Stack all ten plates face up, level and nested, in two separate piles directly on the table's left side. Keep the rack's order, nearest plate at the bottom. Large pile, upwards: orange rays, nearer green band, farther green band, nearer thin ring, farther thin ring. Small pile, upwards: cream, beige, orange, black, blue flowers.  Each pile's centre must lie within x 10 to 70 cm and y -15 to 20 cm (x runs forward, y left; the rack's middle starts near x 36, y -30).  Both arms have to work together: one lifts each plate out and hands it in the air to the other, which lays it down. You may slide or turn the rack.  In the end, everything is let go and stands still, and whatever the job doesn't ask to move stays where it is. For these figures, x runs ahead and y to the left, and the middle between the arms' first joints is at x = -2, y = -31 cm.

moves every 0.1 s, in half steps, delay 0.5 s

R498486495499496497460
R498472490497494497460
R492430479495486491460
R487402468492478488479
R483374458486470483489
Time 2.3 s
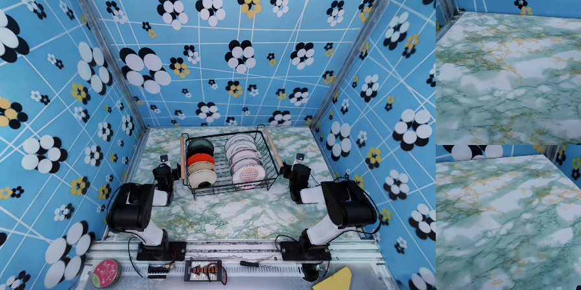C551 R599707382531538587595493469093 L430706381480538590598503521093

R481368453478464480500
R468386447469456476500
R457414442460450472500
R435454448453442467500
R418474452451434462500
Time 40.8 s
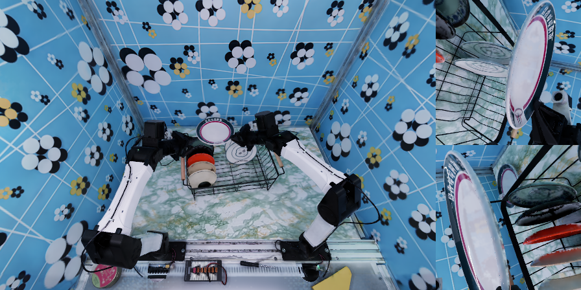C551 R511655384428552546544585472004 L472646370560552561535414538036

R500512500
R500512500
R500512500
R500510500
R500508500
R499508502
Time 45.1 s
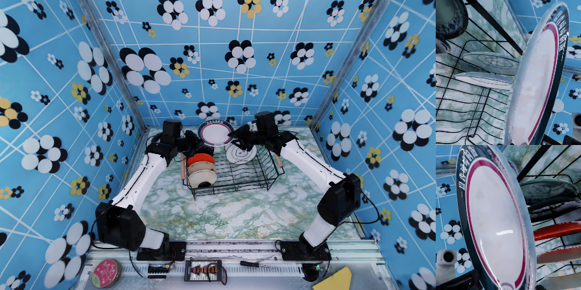C551 R511654383426551543544586473037 L480657381558555560540417538004

R542566514536446435500 L350486540510450491497
R545574513537444433500 L350482545512450492497
R547572512538444431500 L351478547514450493497
R551568509540444432500 L351480549516452494497
R551564509540442432500 L361498556514452493497
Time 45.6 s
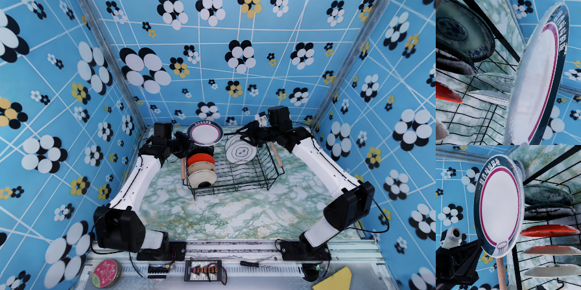C551 R520646382425551542557582502037 L463661383546558567533419548004

R554566510541444430500 L370518560511454494497
R557570514541446430500 L400546566511460496497
R560572513539446430500 L423564569512464497497
R561570515540446428500 L448584576514468497497
R562566518541446429500 L461592581516468498497
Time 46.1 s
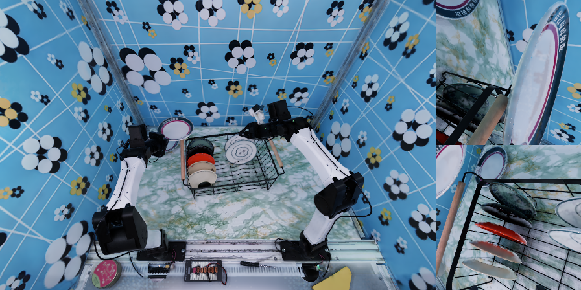C551 R525652386431563536572551547037 L432662390521556580515417554004

R563566516541446429500 L466592585520468500497
R565564517541446429500 L475586589522470501497
R564566519539448430500 L476568586525472502497
R563570520539448430500 L474554580525472502497
R555572524534454436500 L473524567528476501497
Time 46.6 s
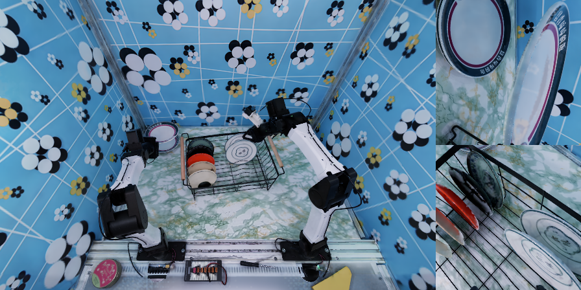C551 R530658390442573538559505581037 L418683399504560580502420560004

R547570527531460444500 L475506554526480500497
R535560524520474459500 L480482541524486499497
R528554521511488470500 L484470532522490501497
R527542514502498479500 L488468528520492500497
R527540507496502483500 L490472524518494499497
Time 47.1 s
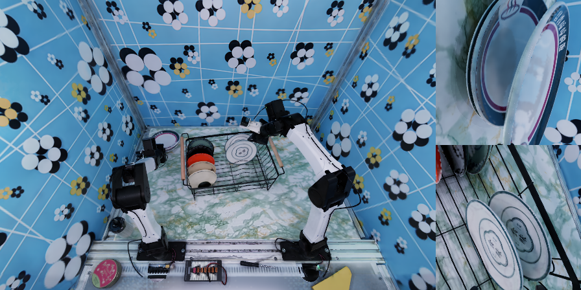C551 R536664394455578544523463590037 L417707409493561579496421561004

R528538501491504485500 L492476523516494498497
R528540497488506486500 L493478521513494499497
R528542495487506486500 L493480517512494498497
R528542495486508487500 L494484513509496499497
R525540493486506487500 L495486511506498501497
